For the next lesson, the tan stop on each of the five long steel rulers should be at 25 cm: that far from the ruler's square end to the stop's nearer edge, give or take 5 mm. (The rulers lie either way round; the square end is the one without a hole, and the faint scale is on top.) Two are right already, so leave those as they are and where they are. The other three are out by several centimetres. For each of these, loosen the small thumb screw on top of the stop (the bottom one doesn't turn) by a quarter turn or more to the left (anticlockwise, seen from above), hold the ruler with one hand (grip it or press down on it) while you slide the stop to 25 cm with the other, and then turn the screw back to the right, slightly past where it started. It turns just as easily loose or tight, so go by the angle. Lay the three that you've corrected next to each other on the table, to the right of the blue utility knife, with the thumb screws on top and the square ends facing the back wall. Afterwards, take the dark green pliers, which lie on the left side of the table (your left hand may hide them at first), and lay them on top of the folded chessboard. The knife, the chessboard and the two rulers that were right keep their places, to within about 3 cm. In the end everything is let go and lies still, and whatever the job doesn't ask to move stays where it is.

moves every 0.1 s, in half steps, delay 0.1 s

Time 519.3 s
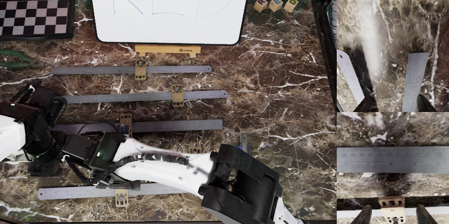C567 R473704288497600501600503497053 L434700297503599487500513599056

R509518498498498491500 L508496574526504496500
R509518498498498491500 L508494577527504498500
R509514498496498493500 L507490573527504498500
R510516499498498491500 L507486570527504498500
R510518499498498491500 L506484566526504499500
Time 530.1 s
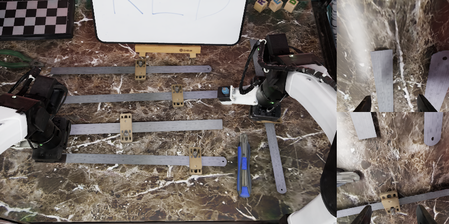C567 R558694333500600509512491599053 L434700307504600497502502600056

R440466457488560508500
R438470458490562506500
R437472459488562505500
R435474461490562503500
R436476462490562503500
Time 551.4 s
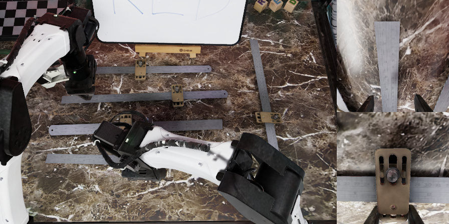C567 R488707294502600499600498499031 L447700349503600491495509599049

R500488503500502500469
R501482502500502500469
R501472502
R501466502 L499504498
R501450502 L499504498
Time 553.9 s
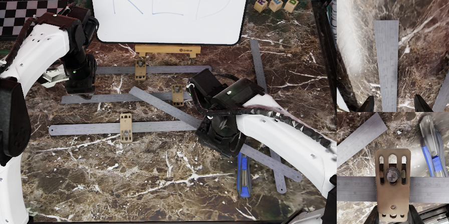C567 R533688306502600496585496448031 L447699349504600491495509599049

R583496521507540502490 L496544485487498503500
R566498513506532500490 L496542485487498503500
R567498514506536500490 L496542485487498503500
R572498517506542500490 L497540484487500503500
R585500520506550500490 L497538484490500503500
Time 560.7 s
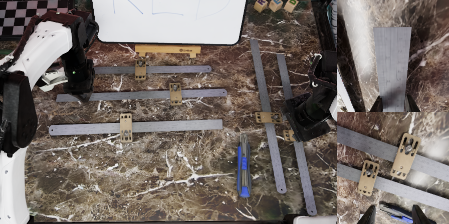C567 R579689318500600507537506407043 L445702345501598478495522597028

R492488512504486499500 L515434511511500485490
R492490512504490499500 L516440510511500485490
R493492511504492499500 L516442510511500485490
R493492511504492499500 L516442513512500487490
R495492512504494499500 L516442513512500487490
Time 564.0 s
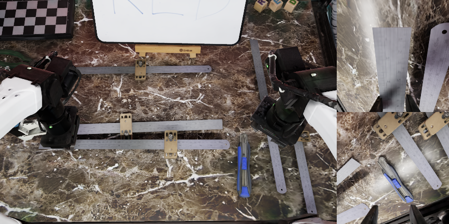C567 R557677310499600500583501445036 L441695307505598480502520598028

R436498465485466504500 L497536469507502505490
R426502465483464504500 L500538494510500505490
R436508470483470504500 L502532506510498505490
R433514473483472504500 L502530506507498505490
R430518473483472504500 L503530503504498505490
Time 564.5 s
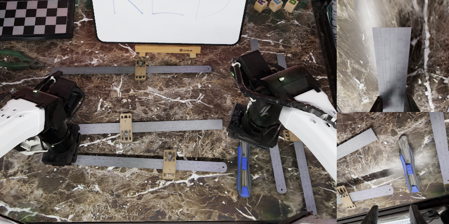C567 R545675306497600497594502465036 L440701301503598482505518598028

R426518474484470503500 L500528500502498506490
R421524478485470504500 L500526497501498504490
R419528482485472504500 L500522497
R417530486487472506500 L500520497500498506490
R415538493488472508500 L499520496500498506490
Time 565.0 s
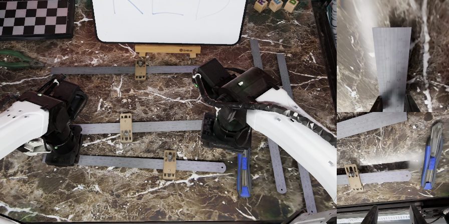C567 R529679303497600491599501487036 L441705302502599483505516599028

R417544494488470508500 L499518496500498506490
R416548497488470508500 L498518494
R422554501490472506500 L499514493
R433554504491476508500 L499512493
R447550505492482506500 L499508493
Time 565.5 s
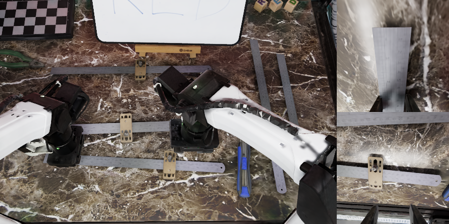C567 R513686303496599486600504506036 L441707302501599484504516599028

R459544504492486506500 L499508493
R467534502493488504500 L498508491
R472530500493490504500 L498508491
R476528499493490504500 L499506493
R481528496491492502500 L498504494
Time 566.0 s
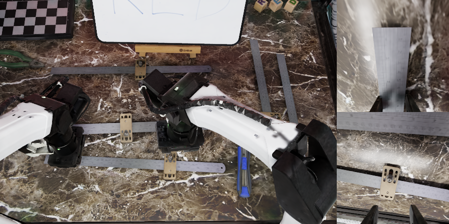C567 R506692305495599485599507514036 L441708302501599484504516599028

R482528494492492499500 L496504495
R482528494492494499500 L495502497
R482528494493494501500 L495502497
R486528493492494499500 L495502497
R491524492492496499500 L495502497
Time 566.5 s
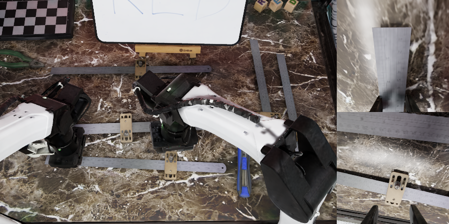C567 R503694305494599485598508517036 L441708301502599484504516599028

R494520492492496499500 L495502497
R498516491492498499500 L495502497
R498516491492498499500 L495502497
R498516491492498499500 L495502497
R498516491492498499500 L495502497
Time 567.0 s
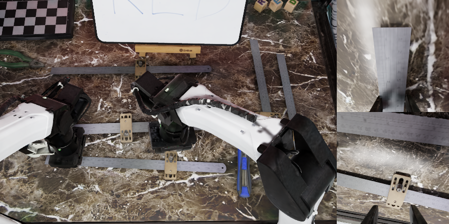C567 R502695305494599484598509518036 L441708301502599484504516599028

R499514493492498499500 L495502497
R500508494 L495502497
R500502497 L495502497
L495502497
L495502497
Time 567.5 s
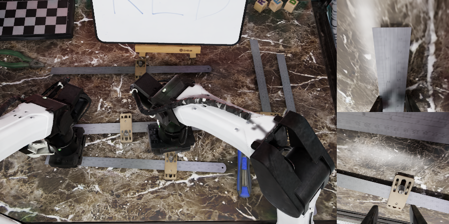C567 R502697304494598481598510519036 L441708301502599484504516599028

R504500499 L495502497
R506500498 L495502497
R506500498 L495502497
R506500498 L495502497
R504500499 L495502497
L496502498
L496502498
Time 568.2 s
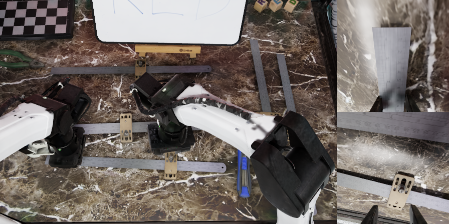C567 R502697304494598481598510519036 L441708301502599484504516599028

L495502497
L495502497
R506514498499500496500 L495502497
R510526497496500493500 L495502497
R510526497496500493500 L495502497
R512532495495500491500 L495502497
R510530494494500492500 L495502497
R510530494494500492500 L495502497
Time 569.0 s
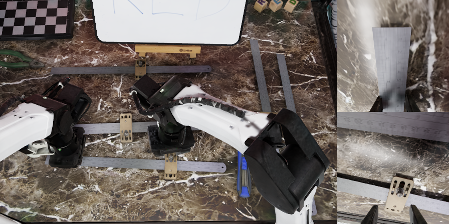C567 R502700304497598478598507519036 L441708301501599484504516599028

R509524495495500494500 L495502497
R509520495496500493500 L496502498
R509520495496500493500 L495502497
R509520495496500493500 L495502497
R509520495496500493500 L495502497
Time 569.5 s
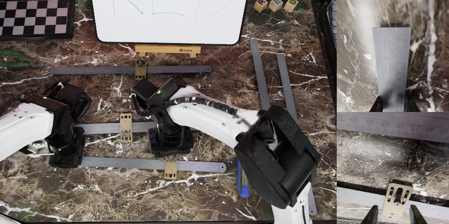C567 R503704303500597475598504519036 L441708301501599484504516599028

R509520495496500495500 L495502497
R507514496 L495502497
R506512498 L495502497
R506510498 L495502497
R506508498 L496502498
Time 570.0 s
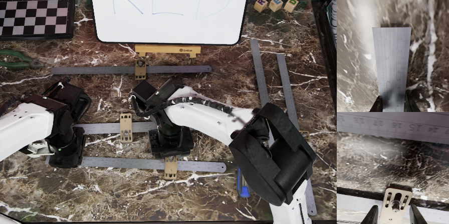C567 R504706302502596473598503519036 L441708301501599484503516599028

R506508498 L495502497
R506508498 L495502497
R506508498 L495502497
R506508498 L495502497
R503506500 L495502497
L495502497
L495502497
L495502497
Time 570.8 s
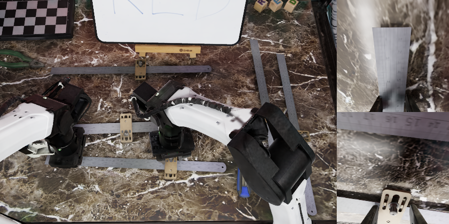C567 R505706302503596472598502519036 L441708301501599484503516599028

L495502497
L495502497
L495502497
L495502497
R501498502499500498464 L495502497
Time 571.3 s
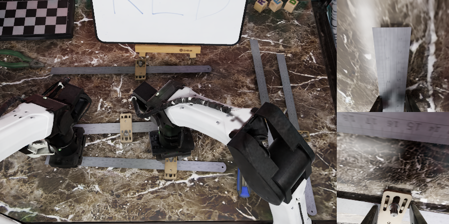C567 R504707302503596473598503519036 L441708301501599484503516599028

R504498505499500498464 L495502497
R503498503502500499467 L495502497
R500498503502500499493 L495502497
R498498501501458510493 L495502497
R500498503500416521493 L495502497
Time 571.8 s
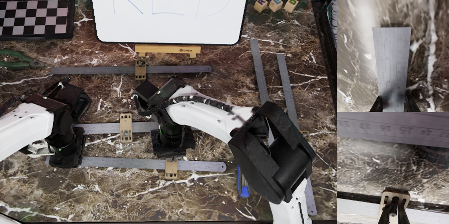C567 R505707303502596472598503519008 L441708301501599484503516599028

R498498501500380531493 L496502498
R498498501500362537493 L496502498
R497498500500354540493 L495502497
R497498503500350540493 L495502497
R496498501498348541493 L495502497
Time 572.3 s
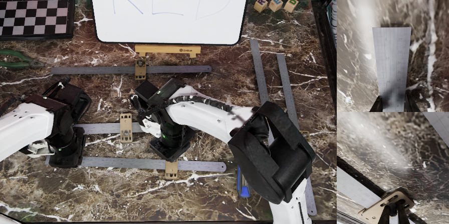C567 R505707303504596473561519577008 L441708301501599484503516599028

R496498501498348541493 L496502498
R496498501498346541493 L496502498
R494498500496346542493 L496502498
R486494499497388531493 L496502498
R476492497497430521493 L495502497
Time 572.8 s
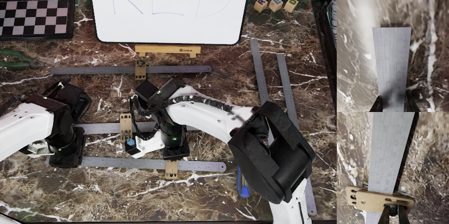C567 R505707304504597475475525594008 L441708301501599484503516599028

R461490497496464511493 L495502497
R449490496498480507493 L495502497
R438490492497488505493 L495502497
R438490489497494505493 L495502497
R448490489497496505493 L495502497
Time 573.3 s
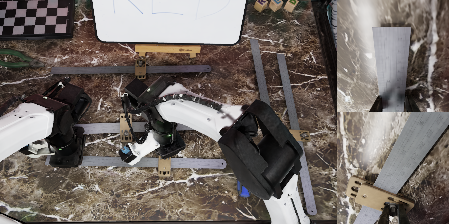C567 R499707305504597476454524585008 L442708301501599484501516599028

R456492488 L495502497
R458492488 L495502497
R458492488 L495502497
R458492488 L495502497
R466492487 L495502497
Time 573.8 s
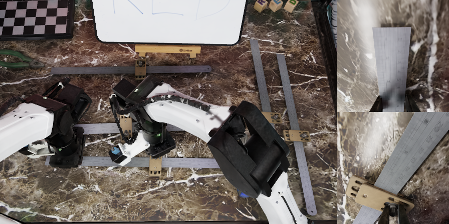C567 R494707305505597476452523585008 L441708301501599484501516599028

R467494486 L495502497
R466494487 L496502498
R461494485 L496502498
R463494487 L496502498
R470496486 L496502498
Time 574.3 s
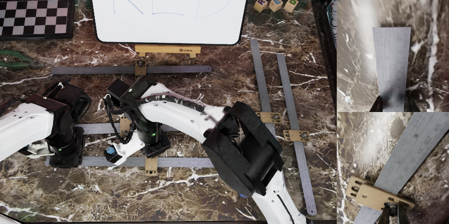C567 R491707306505597476452523585008 L441708301501599484501516599028

R474496485 L497502497
R477496485 L497502497
R477496485 L497502497
R477494485 L496502498
R478496487 L496502498
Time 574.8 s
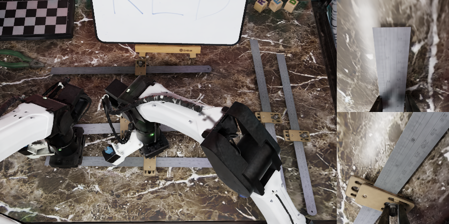C567 R490707305505597476453523585008 L441708301501599484501516599028

R481496487 L497502497
R484496490
R489496493
R490496495
R492496496
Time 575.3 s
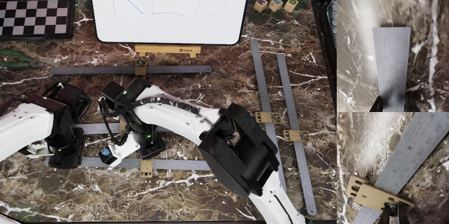C567 R489707304504597475452524585008 L441708301501599483502517599028

R495496497
R495496497
R496496498
R496496498
R496496498
R497496500
R497496500
R497496500
R497496500
R497496500
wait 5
R500496503501542489493
R500496503502582477493 L500502503
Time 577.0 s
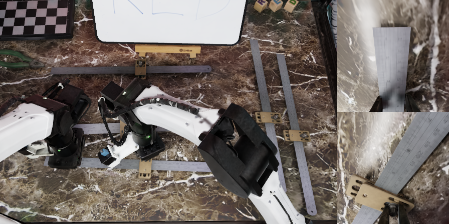C567 R488707304503597474454524585008 L441708301500598483503517598028

R500496503501616467493 L500502503
R500496503503634463493 L501502504
R503498503503644461493 L501502504
R504498505504648458493 L501502504
R505498506504650458493 L501502504
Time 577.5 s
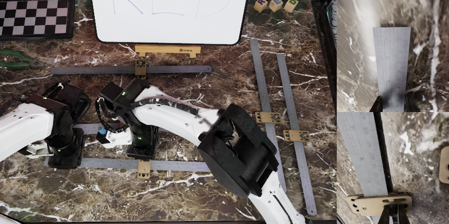C567 R488707303503596473521525594008 L441708301500598483503517598028

R505498506502652456493 L501502504
R506498508502652456493 L501502504
R506498508504652455493 L501502504
R508498509504652455493 L501502504
R508500509504652455493 L501502504
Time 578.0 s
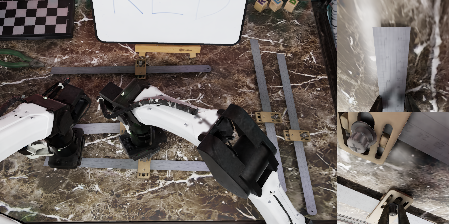C567 R487707303503596472591509541008 L441708300500598482503518598028

R509500511504612465493 L501502504
R511500509503570476493 L501502504
R512500511504538486493 L501502504
R512500511504520489493 L501502504
R512500511504510492493 L501502504
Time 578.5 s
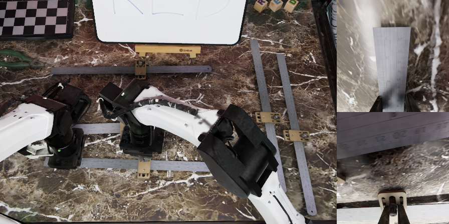C567 R487707302502596472599495489008 L441708300500598482503518598028

R512500511505506493493 L501502504
R512500511503502495493 L501502504
R512500511503500495493 L501502504
R511500509503500495493 L501502504
R511500507505498496493 L501502504
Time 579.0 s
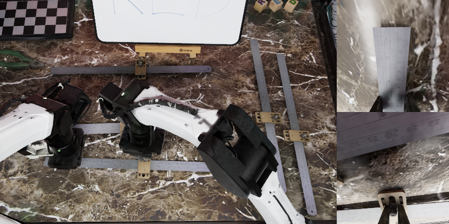C567 R487707302502596471599494485008 L441708300500598482503518598028

R510500505505498496493 L501502504
R510500505505498496493 L501502504
R510500505505498496493 L501502504
R510500505 L501502504
R510500505 L501502504
R510500505 L501502504
R508500504 L501502504
R508500504 L501502504
R508500504 L501502504
R507500502 L501502504
R507500502 L501502504
R507500502 L501502504
R507500502 L501502504
R505500503 L501502504
R504500502 L501502504
L501502504
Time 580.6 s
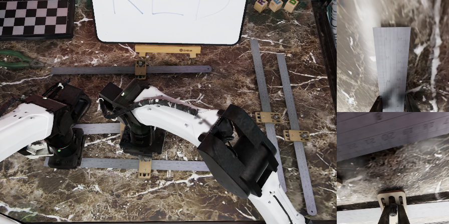C567 R488707303503596472599493485008 L441708301500598483502517598028

L501502504
L501502504
L501502504
L501502504
R500500500500500500540 L501502504502502499529
R500500500500500500540 L501502504502502499529
R499500498498500501535 L501502504502502499525
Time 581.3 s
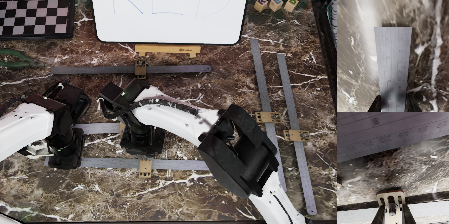C567 R488706303504596474599492485031 L441707299500598480502520598042

R495504494494502502509 L504508526509502498500
R495508491493500501505 L505508527512502498500
R495508491493500501500 L505508527512502498500
R495508491 L505508527512502498500
R495508494 L505508527512502498500
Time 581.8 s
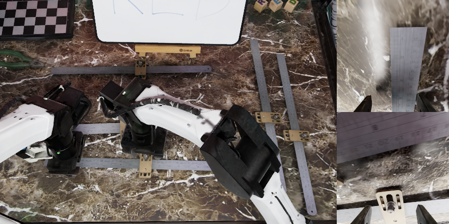C567 R489705304504597475599492486053 L441707298499598478503522598055

R493500498498500501500 L503500529512502498500
R493492501501500504500 L505490530512502498500
R490480501506500508500 L506478532512502498500
R489470499511498509500 L504464533512502498500
R488466479524492513500 L502440543512502498500
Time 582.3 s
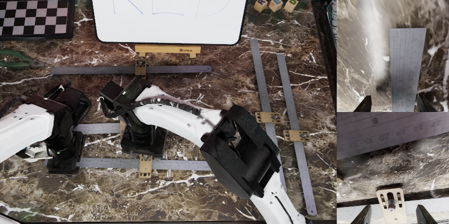C567 R488705303503596473599493485053 L440707298498598479503521598055

R487466463537486516500 L503416547510502499500
R483478455541484515500 L489416562511504507500
R476490465540486513500 L474426569512508514500
R476502481539490512500 L460440573510510521500
R482504500531496508500 L467460551506510516500
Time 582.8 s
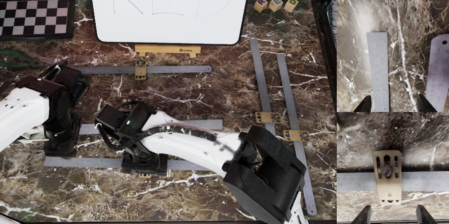C567 R489701293500599487600499496053 L438697309492599487502513599055

R484504506526498506500 L464470554506512519500
R483504511521500506500 L461472562508514522500
R491510508517500504500 L455472583509514526500
R491510505513502502500 L450472592513516528500
R492508506511502501500 L447472592512516529500
